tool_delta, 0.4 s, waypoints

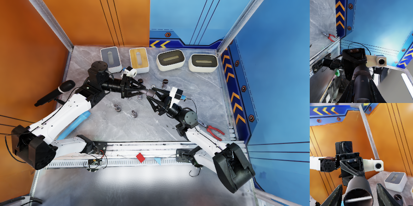R 17 538 233, -80 -35 48, 39 29 87, 54. L -28 536 252, 99 11 -10, 13 -97 19, 24. Camera 849, 5 94 33, 100 -5 0

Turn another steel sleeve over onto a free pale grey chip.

R501499499499501500470 L499500499499500500488
